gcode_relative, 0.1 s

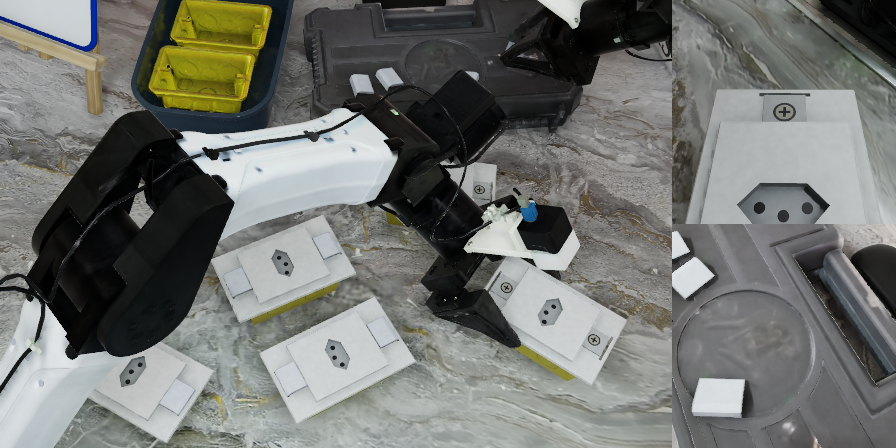R 529 -206 105, 33 69 -64, 92 -39 5, 26. L 228 -185 75, -49 -70 -52, -81 59 -2, 77. Camera -110 3 746, 54 -1 -84, -1 -100 1

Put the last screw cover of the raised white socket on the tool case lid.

T1 G91 G1 X0.2 Y0.0 Z0.7 A0.0 B0.0 C0.0 S0.0
T2 G91 G1 X-0.2 Y0.2 Z-2.5 A0.0 B0.0 C0.0 S36.2
